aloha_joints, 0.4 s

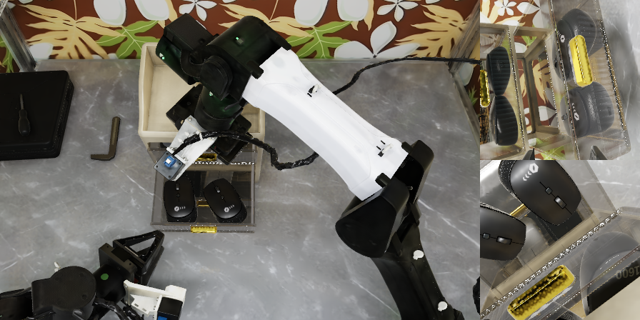R joints 51 127 145 -89 1 -95, 296 64 229, 20 25 -95, 54 78 32, 76. L joints -70 6 7 -21 -33 79, 154 141 140, 78 -56 -28, -23 16 -96, 34. Camera -125 4 779, 57 0 -82, 0 -100 0
[-1.227, 0.096, 0.128, -0.365, -0.583, 1.382, 0.35, 0.890, 2.219, 2.534, -1.551, 0.015, -1.658, 0.80]

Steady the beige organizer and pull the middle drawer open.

[-1.227, 0.096, 0.128, -0.365, -0.583, 1.382, 0.36, 0.833, 2.219, 2.519, -1.451, -0.020, -1.743, 0.79]
